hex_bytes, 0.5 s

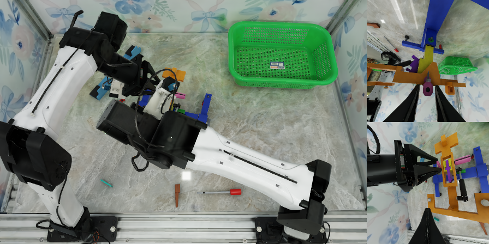R -106 564 258, -27 72 64, 80 54 -26, 0. L -80 615 366, 69 73 -3, 0 4 100, 31. Camera 844, -1 92 39, 100 1 0

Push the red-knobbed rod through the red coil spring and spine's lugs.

8689CE67B76B7385A99B88008286567DD8338B2A9A
